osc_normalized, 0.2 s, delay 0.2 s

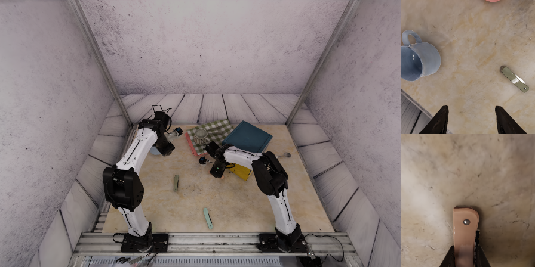R 341 -32 14, 5 9 -99, 90 -44 1, 22. L 383 237 198, 26 -3 -97, -72 -68 -17, 48. Camera -129 57 903, 66 0 -75, 0 -100 0

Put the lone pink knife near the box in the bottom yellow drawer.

[-0.031, 0.051, 0.178, 0.006, -0.016, -0.005, 1.00, 0.000, 0.000, 0.000, 0.000, 0.000, 0.000, -0.04]
